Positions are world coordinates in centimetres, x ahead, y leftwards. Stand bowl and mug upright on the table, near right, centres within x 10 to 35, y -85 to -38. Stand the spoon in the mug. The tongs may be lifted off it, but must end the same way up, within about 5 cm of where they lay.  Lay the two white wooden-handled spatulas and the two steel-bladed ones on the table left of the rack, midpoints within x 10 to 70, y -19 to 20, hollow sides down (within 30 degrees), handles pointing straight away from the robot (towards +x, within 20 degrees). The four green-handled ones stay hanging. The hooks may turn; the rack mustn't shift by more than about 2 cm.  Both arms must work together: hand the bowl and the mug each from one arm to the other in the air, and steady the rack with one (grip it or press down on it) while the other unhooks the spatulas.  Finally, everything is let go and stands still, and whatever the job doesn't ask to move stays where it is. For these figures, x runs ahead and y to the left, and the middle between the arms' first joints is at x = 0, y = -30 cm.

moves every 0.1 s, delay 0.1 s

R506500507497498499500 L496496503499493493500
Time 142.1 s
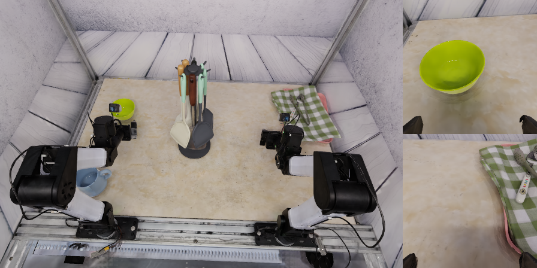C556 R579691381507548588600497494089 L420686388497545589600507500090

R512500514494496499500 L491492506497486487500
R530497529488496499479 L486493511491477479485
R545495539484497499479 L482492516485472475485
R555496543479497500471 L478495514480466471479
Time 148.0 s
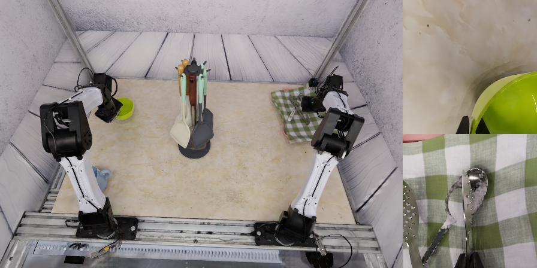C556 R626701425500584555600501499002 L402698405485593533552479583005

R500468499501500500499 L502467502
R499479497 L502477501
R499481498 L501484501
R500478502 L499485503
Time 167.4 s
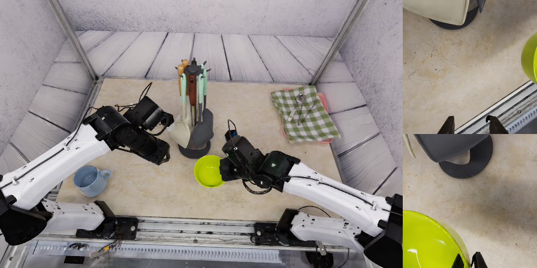C556 R522672331466582546593524526007 L468658332530594516584482449030

R562535496495511497494 L402523487490516519500
R560535496496512497494 L405522487489516517506
R559535496496512498494 L408521487488517515506
R556535497497514499494 L411518489489516514500
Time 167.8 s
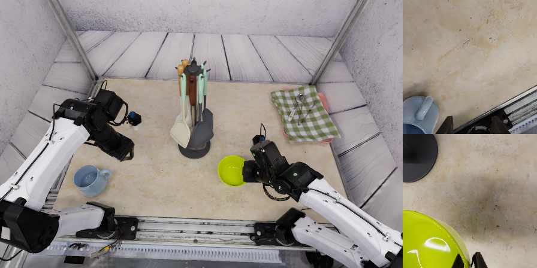C556 R543681332476582552597524507007 L436663336514599509585493448034

R555536498498515499494 L413516491490516512500
R545537497499513500494 L417514492491513510500
R536537499500512501494 L421511494493511508500
R519535499500506501494 L442507496496510505500
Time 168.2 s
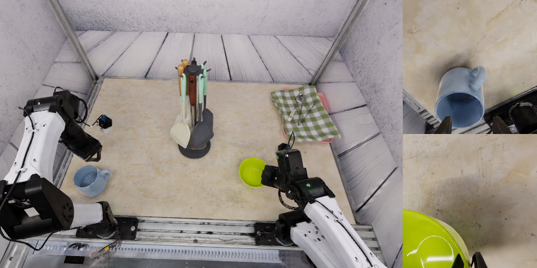C556 R564690332491582556596522483007 L408668337504600501584497446036

R506531500 L461504496498509503500
R498522501500497502494 L483502495498508501500
R495516501500497502494 L494500495498506500500
R495509501500497502494 L499500495498504500500
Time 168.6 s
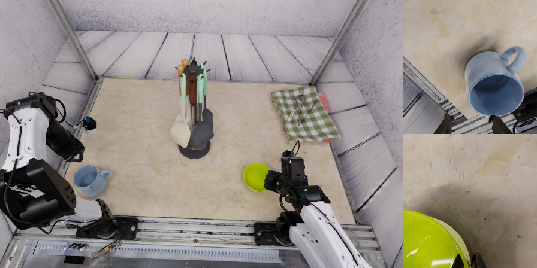C556 R568699332494582556595522478007 L395670337500600500581500442036

R495506499499498502494 L500500495498502499500
R496506497498498501536 L500500494
R495507496498498501536 L501500494
R496507496498498501526 L501500495
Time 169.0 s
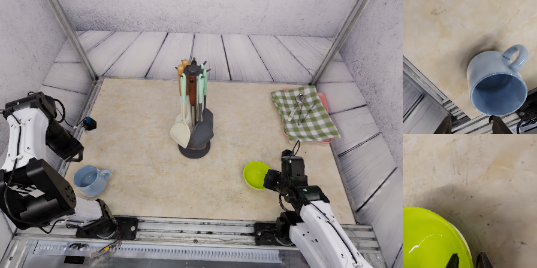C556 R568699333493581558595523479028 L394670337500600500580501440036

R497507496498498501500 L502500496
R497508495497499501500 L502500496
R497508495497499501500 L502500497
R498501493498499501500 L501500498
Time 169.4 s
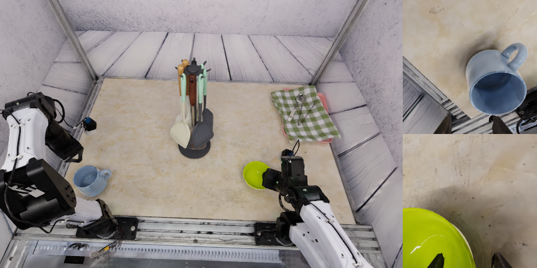C556 R567699333493581558595523479041 L394670337500600500580500440036

R500492491
R501481485
R502472479
R502475479
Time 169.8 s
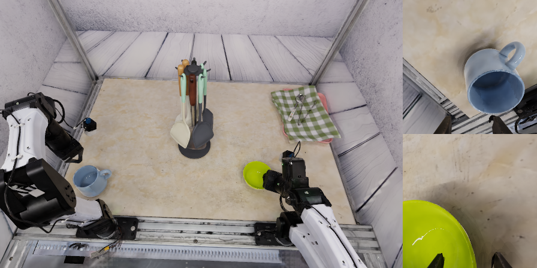C556 R567696331493580559595523480041 L395670336501600499580499440036

R502485477495499500500
R501498480493499500500
R501501486494499500500
R500499492497499500500
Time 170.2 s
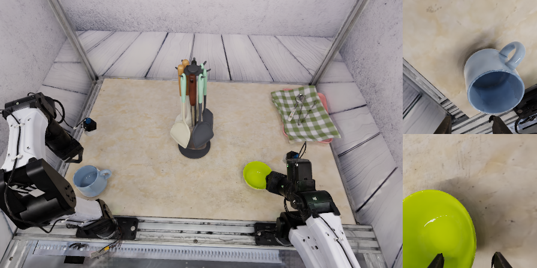C556 R568691327493581558595523480041 L395670336501600499580499440036

R500496496
R499495498
R499494498
R499495499
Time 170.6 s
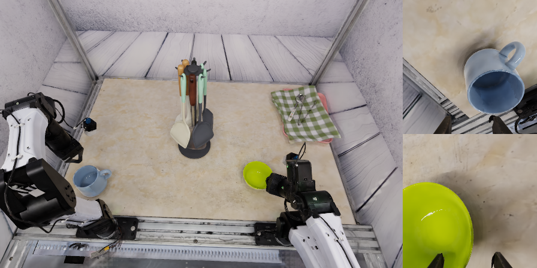C556 R568692325493582556595523479041 L395670336501600499580499440036

R500496500
hold
hold
hold
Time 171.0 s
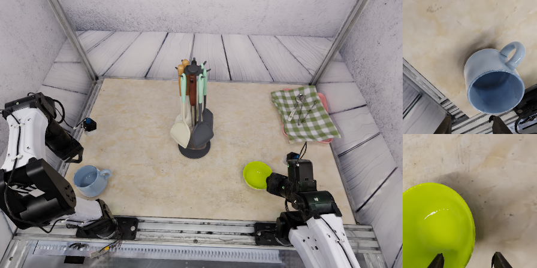C556 R567691325492582556595523480041 L395670336501600499580499440036

hold
L498500496500491502500
L496501493500482503500
L495502488500472505500
L495503485501465506500
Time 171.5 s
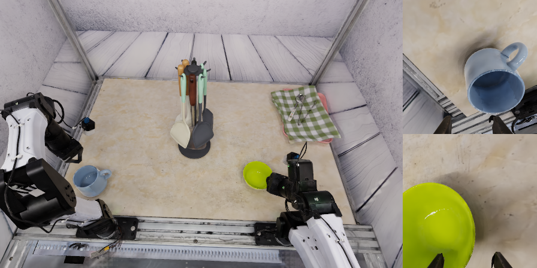C556 R568691325492582556595523480041 L394670336500600498585499447036

L496504482501460506500
L496504481501457506500
L495505482501455507500
L495506482502454507500
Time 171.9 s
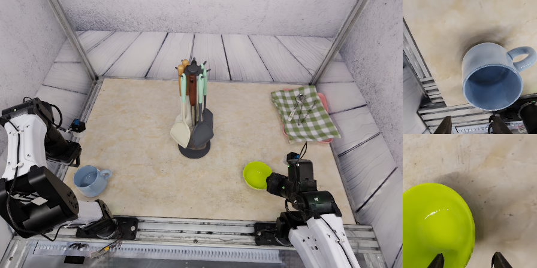C556 R568691325492582556595523480041 L393670331496600497598504480036

L495506482502456507500
L495506482502458507500
L496510485501465506500
L496515487501471505500
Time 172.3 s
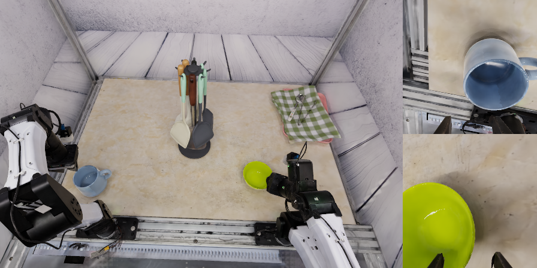C556 R568691325492582556595523480041 L392672326493600495597508521036

L495524490501481504500
L494530493501488504500
L493534497501494504500
L492535500502498504500
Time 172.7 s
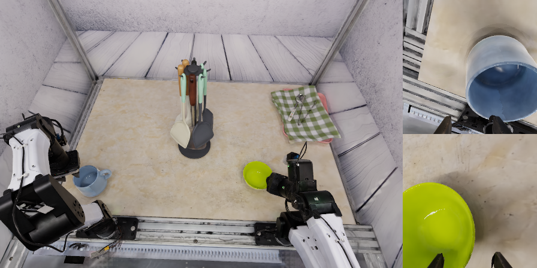C556 R568691325492582556595523480041 L391679322493599491592510538036

L492532502502499504500
L492530502501499503500
L493523503501500503500
L493518502
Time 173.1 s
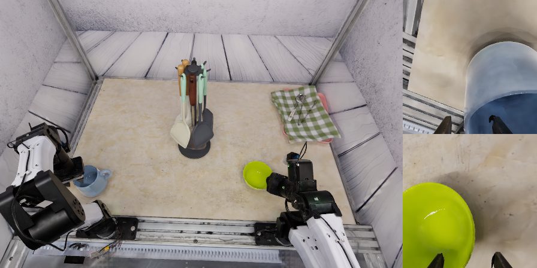C556 R568691325492582556595523480041 L391689321493599491591510540036

L495509503502501503493
L497503503502501503493
L499502502502501502483
L500502501501501502487
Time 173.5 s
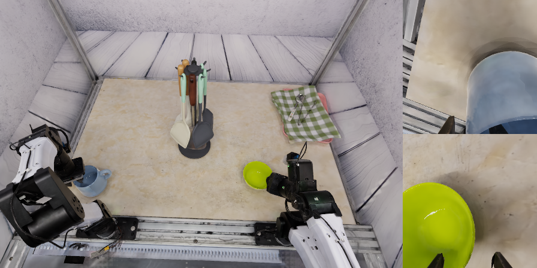C556 R568691325492582556595523480041 L389691322492599493591511541027

L500502500501501502493
hold
hold
hold
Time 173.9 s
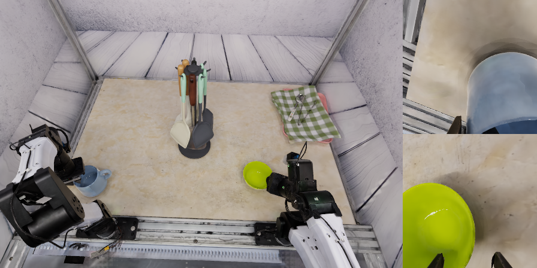C556 R568691325492582556595523480041 L389691322491599493591511541017

L500502499500501501484
L500501499500500501484
L499501500500500501495
L501501500500500500495
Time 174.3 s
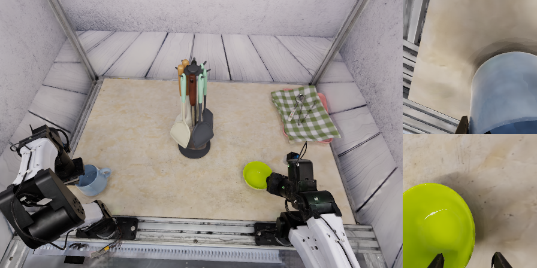C556 R568691325492582556595523480041 L389691322490599494591512541006

L501501500500500499495
L500496500
L498492500499500499495
L497485501
L497477504
L497476506
L499479506501500500495
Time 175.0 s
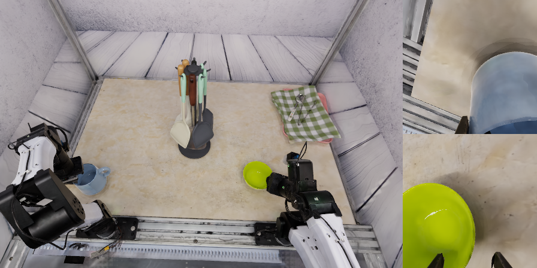C556 R568691325492582556595523480041 L388688323490599494591512541006

L501487502
L502491501
L500492502
L499491503
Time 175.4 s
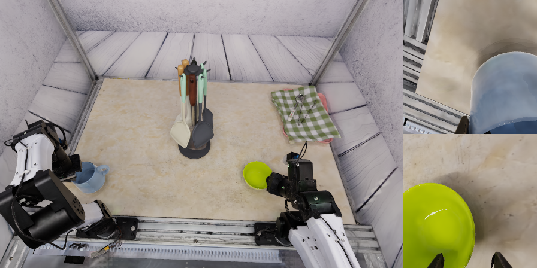C556 R568691325492582556595523480041 L389686323490599493591512540006

L498491503
L498491503
L498493503
L499497502
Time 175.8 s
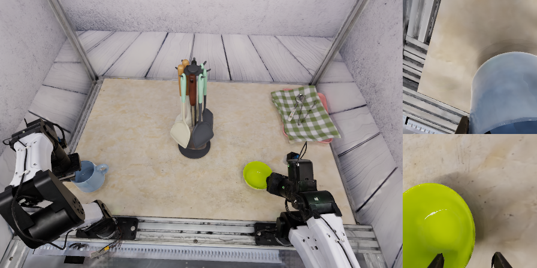C556 R568691325492582556595523480041 L388684323490599494591512540006

hold
hold
hold
hold
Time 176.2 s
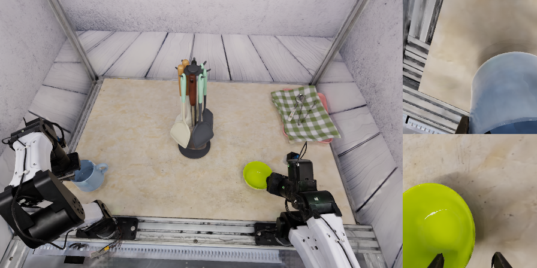C556 R568691325492582556595523480041 L388684324490599494590512541006

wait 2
R493494499502492500500 L512498501500499500495
R487488497503485499500 L523497501500497500495
R478481495505476499500 L547494501498500498495
R472478492507470499500 L564492498497503497495
R466480490507465500500 L579490497497507496495
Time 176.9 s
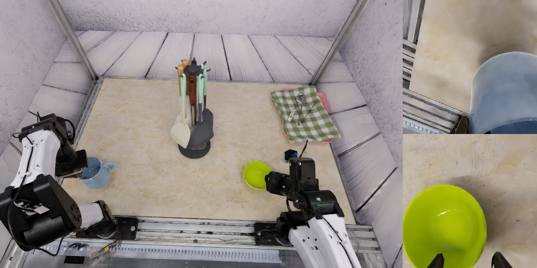C556 R565686326486580559597523493041 L397682326489599494592513537006

R461483488507462500500 L583489495496507495495
R458487488507460501500 L583492493495507496495
R455490487508460502500 L581493493494506498495
R455491487509460503505 L580495492495506499495
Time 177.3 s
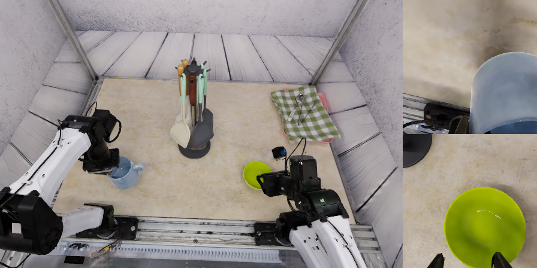C556 R554680325465575556593522528041 L424679327490599494598511516006

R455489488511460504505 L579496492497505500495
R456488488513460504505 L579495492500505500495
R456488487513460505500 L580495494502505500495
R455487486515460506500 L577496494504506500495
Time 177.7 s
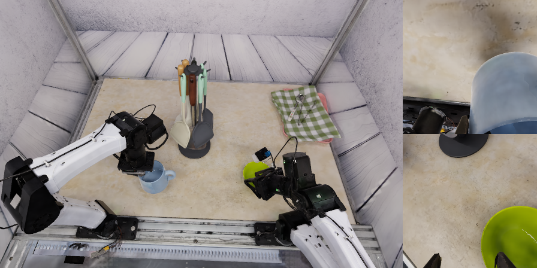C556 R542678322445570546576520562047 L452677324488599494599512498006

R456486486516461506500 L574497495505507501495
R456485485517461507500 L554498496505504500495
R457485485517462508500 L536499498503502500495
R460485486515465508500 L513500500
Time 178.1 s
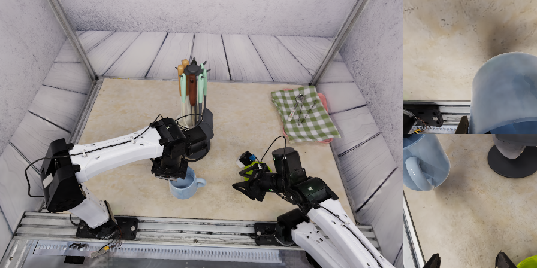C556 R530675319428563530547513587048 L476676321488599499598512486006

R462485488514467508500 L502499502
R471487490511475507500 L497500501
R479490492509482506500 L496500501
R488493493506489505500 L496500501
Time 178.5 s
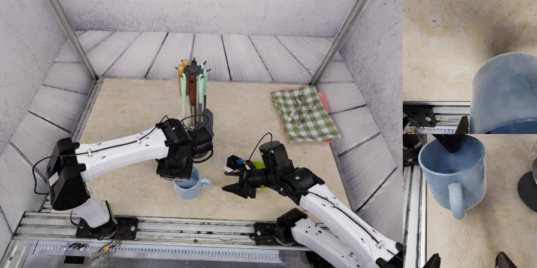C556 R520674318420558514521505598048 L479676321489599500599511487006

R493494493504492504500 L496500501
R495496493502494503500 L496500501
R496497493500495502500 L497500501
R497497493500496502500
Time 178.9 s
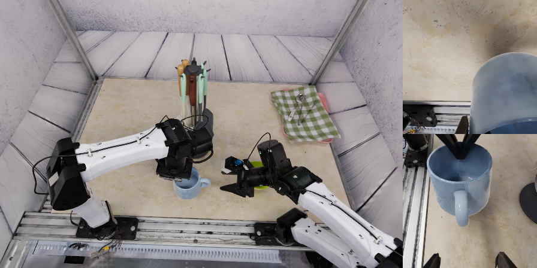C556 R518673318418555513516501599048 L478676321488599500599512488006

R497497493500496502500
R498498494500497502500
R499500496
R499501497
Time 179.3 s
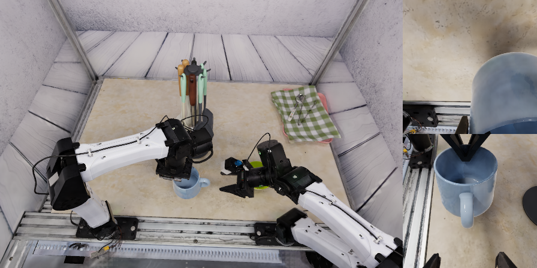C556 R518672317417554510513501599048 L478676321487599500598513488006

R500501498
R500502499
R501502500
R501502500
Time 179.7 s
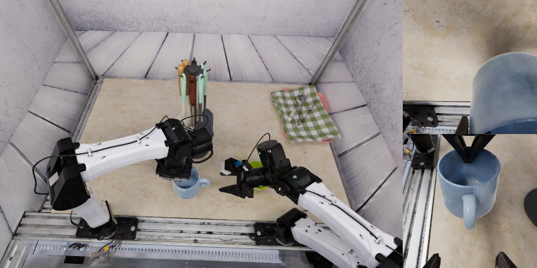C556 R517672316416554510512501599048 L478676321487599500598513488006

R501502500
R501502500
R501502500
R501503500
R501503500
R501502500
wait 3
R495506501498502498500
R491513503496503497500
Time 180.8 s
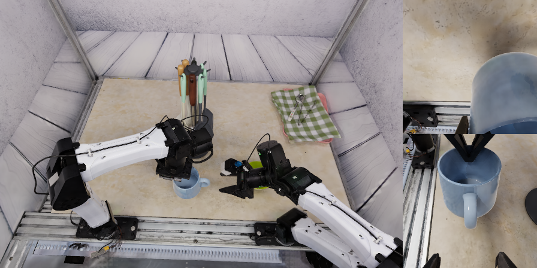C556 R517672316416554509512501599048 L478676321487599500598513488006

R479517504497502497500
R471519506498502498500
R469515507501501499500
R470510510503502501500
